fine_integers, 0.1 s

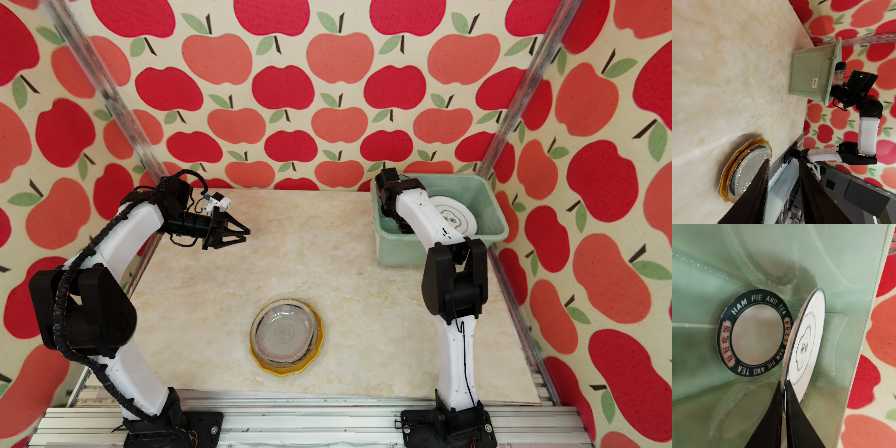R 488 -325 146, 29 -70 -65, 13 -65 75, 5. L 397 181 201, 15 -84 -52, 9 -51 85, 30. Camera -54 -55 793, 63 0 -77, 0 -100 0
48754,-32480,14588,22779,3091,2739,493,39677,18071,20142,21131,1824,1087,3011

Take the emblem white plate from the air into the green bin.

49437,-32272,10377,23660,3604,2673,0,39678,18071,20144,21131,1815,1098,2994
